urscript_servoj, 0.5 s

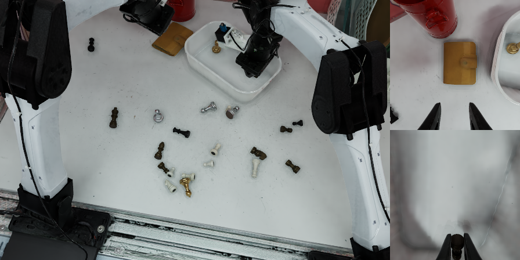R joints 29 145 130 -68 -1 -35, 454 -47 36, 12 6 -99, 89 -44 8, 15. L joints -13 115 94 -38 -2 12, 492 200 120, 48 -7 -87, -36 -92 -12, 36. Camera -121 3 717, 48 8 -87, 17 -98 1
servoj([0.5088, 2.5338, 2.2766, -1.1795, -0.0162, -0.6091]) # right
rq_move(213) # right
servoj([-0.2240, 2.0152, 1.6349, -0.6715, -0.0310, 0.2057]) # left
rq_move(152) # left

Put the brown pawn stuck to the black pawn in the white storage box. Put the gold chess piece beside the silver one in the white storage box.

servoj([0.5170, 2.5123, 2.2866, -1.1852, -0.0188, -0.4716]) # right
rq_move(172) # right
servoj([-0.1374, 1.9580, 1.5163, -0.6068, -0.0411, 0.1100]) # left
rq_move(150) # left
